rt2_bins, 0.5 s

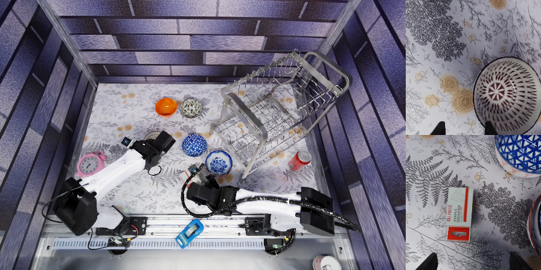R 150 -9 91, 54 35 -76, 58 -82 3, 65. L 274 213 105, 43 34 -83, 83 -51 22, 37. Camera -86 -17 980, 46 -1 -89, 0 -100 1

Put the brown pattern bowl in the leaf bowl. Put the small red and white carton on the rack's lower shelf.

0 134 142 122 130 125 123 75 132 135 127 128 124 133 156
